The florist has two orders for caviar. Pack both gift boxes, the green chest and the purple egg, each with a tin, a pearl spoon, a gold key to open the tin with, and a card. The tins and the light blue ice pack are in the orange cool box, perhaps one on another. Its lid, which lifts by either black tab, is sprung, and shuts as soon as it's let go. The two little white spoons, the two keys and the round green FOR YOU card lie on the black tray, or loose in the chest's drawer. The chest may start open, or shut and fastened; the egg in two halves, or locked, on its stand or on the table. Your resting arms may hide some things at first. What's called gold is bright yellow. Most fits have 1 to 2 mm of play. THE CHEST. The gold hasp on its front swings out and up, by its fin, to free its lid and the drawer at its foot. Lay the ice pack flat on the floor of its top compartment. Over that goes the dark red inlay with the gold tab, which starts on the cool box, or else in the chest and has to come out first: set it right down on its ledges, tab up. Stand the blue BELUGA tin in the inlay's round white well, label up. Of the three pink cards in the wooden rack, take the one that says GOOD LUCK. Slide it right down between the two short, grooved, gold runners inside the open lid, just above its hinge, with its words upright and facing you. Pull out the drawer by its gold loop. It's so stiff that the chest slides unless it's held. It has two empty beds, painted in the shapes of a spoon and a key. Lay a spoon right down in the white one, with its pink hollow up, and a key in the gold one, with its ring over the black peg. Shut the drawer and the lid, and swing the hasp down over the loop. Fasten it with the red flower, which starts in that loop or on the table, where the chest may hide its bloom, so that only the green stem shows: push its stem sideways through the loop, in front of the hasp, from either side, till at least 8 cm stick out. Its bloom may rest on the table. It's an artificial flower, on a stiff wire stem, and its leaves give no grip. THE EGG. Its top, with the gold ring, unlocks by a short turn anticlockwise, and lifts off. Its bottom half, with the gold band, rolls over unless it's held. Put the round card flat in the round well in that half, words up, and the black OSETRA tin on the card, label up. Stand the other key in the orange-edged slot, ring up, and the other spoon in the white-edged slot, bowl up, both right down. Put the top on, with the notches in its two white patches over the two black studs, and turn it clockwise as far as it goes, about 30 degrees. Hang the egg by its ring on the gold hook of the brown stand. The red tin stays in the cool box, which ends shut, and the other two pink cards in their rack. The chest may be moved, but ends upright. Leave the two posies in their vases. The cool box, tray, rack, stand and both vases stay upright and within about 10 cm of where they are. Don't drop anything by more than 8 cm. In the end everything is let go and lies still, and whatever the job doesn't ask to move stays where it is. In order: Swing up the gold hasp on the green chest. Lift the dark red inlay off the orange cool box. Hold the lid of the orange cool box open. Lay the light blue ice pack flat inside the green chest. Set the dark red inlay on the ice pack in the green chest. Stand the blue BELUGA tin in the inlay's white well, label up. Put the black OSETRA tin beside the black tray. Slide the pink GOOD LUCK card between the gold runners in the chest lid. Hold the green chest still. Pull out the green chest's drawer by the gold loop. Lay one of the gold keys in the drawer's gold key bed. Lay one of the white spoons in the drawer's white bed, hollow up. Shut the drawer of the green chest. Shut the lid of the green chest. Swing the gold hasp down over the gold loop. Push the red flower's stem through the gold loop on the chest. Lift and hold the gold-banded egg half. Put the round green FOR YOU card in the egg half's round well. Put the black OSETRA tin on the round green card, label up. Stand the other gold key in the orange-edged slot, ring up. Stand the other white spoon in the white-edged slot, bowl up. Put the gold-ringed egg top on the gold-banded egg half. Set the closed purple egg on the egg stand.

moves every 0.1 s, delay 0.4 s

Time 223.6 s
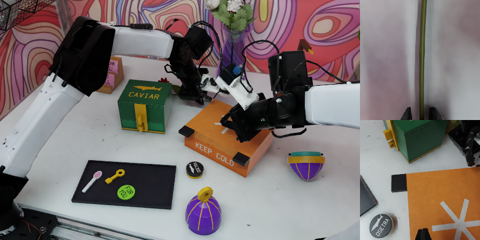C539 R520613384443561555569500572000 L515642444535589531469542414015

L498502499
L498502499
L499502499
L499502499
L498502499
L498502499
L498502499
L499502499
L499502499
L499502499500500501485
L498502500500500501485
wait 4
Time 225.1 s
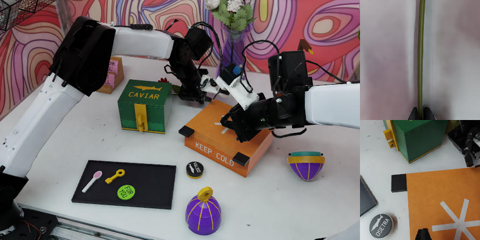C539 R520613384443561555569499572000 L515643443534589531469541414003

L500489500502500500498
L499479500503500500498
L499465501505500500498
L499451501507501499498
L499436502510501497498
L501423502513501496498
L505428504512501494498
L508433503511502493498
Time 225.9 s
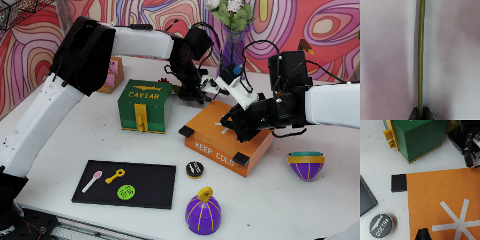C539 R520613384443561555569499572000 L514643443533589531469541414003

L496439500508502495498
L483438497506503497498
L474433496506503497498
L469432491505503496498
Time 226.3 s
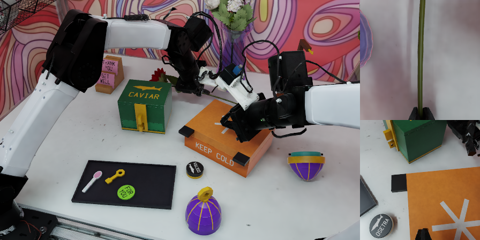C539 R520613384443561555569499572000 L512633442530589535467544416003

L465438491504501495498
L465447489503501495498
L467454485502501495498
L469457482502501494498
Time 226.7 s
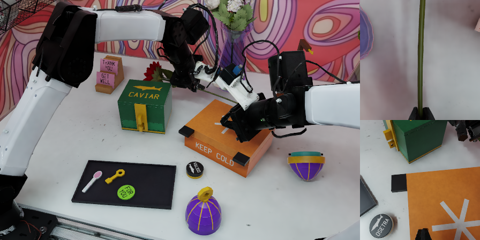C539 R520613384443561555569499572000 L504625438527590534464542417003

L471458482503500493498
L468461480502499493498
L466466477501499493498
R500500501 L469467480501499492498
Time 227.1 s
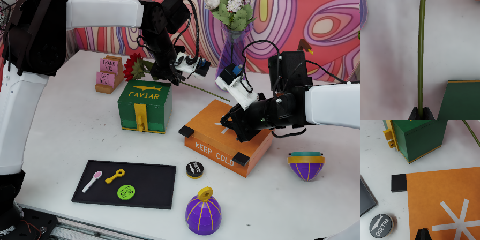C539 R520613384443561555569499572000 L493620434525591532464540416003

R493498505503497499500 L469467481502499492498
R486497509505495498500 L470468481503499492498
R481495514507493497500 L470472480502499492498
R471490520509492497500 L470475480502499492498
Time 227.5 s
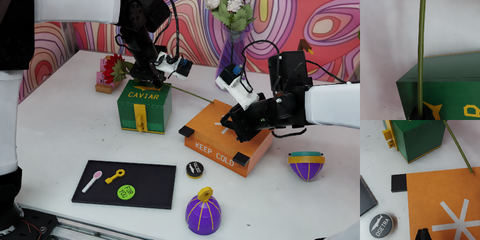C539 R520613384443561555569499572000 L479617426523593529466535413003

R465487525510491497500 L469478481502499492498
R463487527511492497500 L469480481502499492498
R462487527512491497500 L469482481503499493498
R463487526513490497500 L470485482503499493498
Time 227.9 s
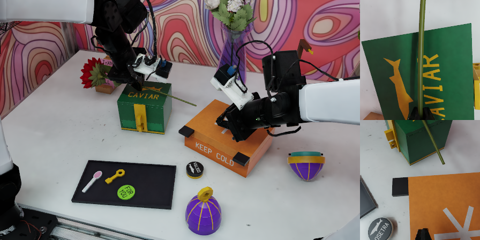C539 R516614386441561553565497576000 L467615419523594527470533411003

R464486526513489497500 L471487483503500493498
R463487526513489497500 L471491485503500494498
R462489526513490497500 L471494487504500494498
R461492524512490496500 L472495488504500494498
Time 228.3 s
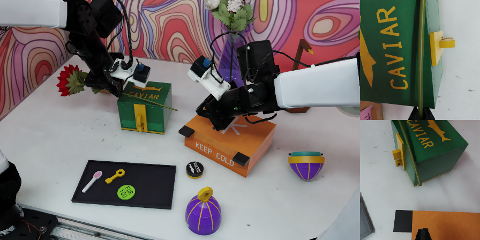C539 R502611395437558551556488582000 L453617411522595524474530408003

R464496521510491497500 L472499491505499495498
R468497520509493497500 L473501495506498495498
R471499518508494498500 L474504497506498495498
R474502516508494498500 L478506503507496495498
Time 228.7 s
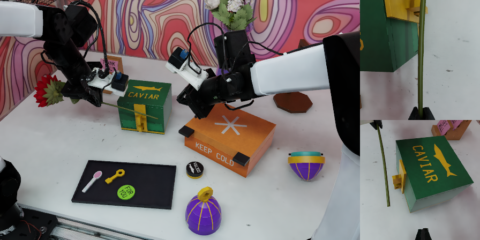C539 R490609403433555550546478586000 L440621405520595522478526406003

R478503513508493498500 L483506509508495496498
R481504511508494498500 L489504512509495496498
R484503509507494498500 L492501515510496496498
R487500506506495499500 L496495515510497496498
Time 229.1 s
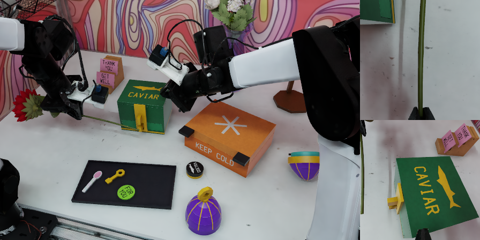C539 R482610408431554548539472588000 L429628401518596520484523404003

R490501504504496500500 L499495517509497496498
R492503502503497500500 L501495518509496496498
R493504501502498501500 L501497517508495496498
R493505500 L501498516507494496498
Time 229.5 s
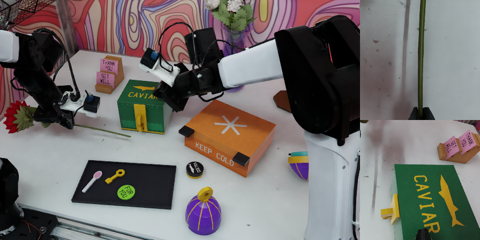C539 R479612410430554547535468588000 L425633401516596521489523403003

R494505500 L501497516507494496498
R494507498 L501496517507493497498
R495510497 L500496516506493497498
R495511496 L500494515506494497498
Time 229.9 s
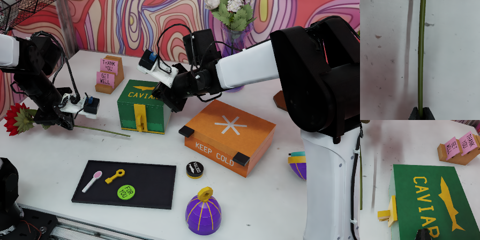C539 R479612411430553548535467588000 L424635403516596524492525404003

R496511496 L501492513506496497498
R496511495 L501491512506497497498
R496511495 L500490511506498498498
R496511495 L500490510506498498498
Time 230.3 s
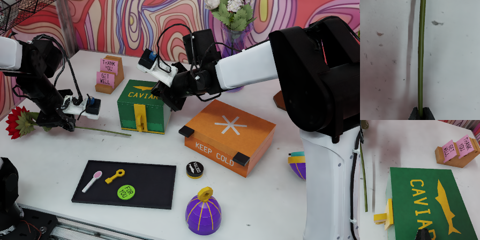C539 R478612412430551549535465587000 L424638405516596525496526403003

R496511495 L501490510506498498498
R497509495 L501490509505498498498
R497505496 L501491507505499498498
R498500498 L501492505504499498498
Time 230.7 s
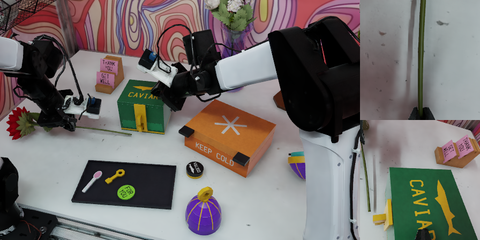C539 R478613412430551549535465587000 L424638406516595526498527404003

R499498499 L502494504503500499498
L502497501
L502499500
L502500500
